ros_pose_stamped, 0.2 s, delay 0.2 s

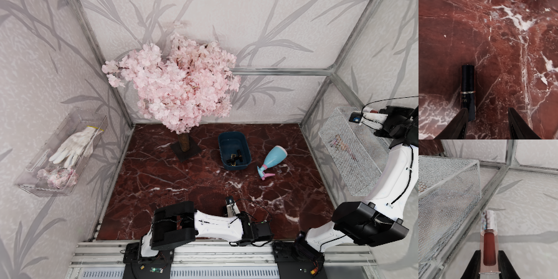R 360 -549 449, 85 -35 -40, 42 -3 91, 22. L 130 -51 48, 58 0 -81, 23 -96 17, 45. Camera -107 69 889, 63 -1 -78, -1 -100 1
right_pose: {position: {x: 0.3600, y: -0.5495, z: 0.4493}, orientation: {x: 0.662, y: 0.512, z: 0.274, w: 0.474}}
right_gripper: {position: 0.0216}
left_pose: {position: {x: 0.1295, y: -0.0513, z: 0.0485}, orientation: {x: 0.942, y: 0.136, z: 0.303, w: 0.046}}
left_gripper: {position: 0.0455}

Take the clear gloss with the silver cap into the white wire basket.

right_pose: {position: {x: 0.3690, y: -0.5627, z: 0.3943}, orientation: {x: 0.697, y: 0.575, z: 0.193, w: 0.383}}
right_gripper: {position: 0.0000}
left_pose: {position: {x: 0.1370, y: -0.0362, z: 0.0457}, orientation: {x: 0.933, y: 0.135, z: 0.333, w: 0.009}}
left_gripper: {position: 0.0443}
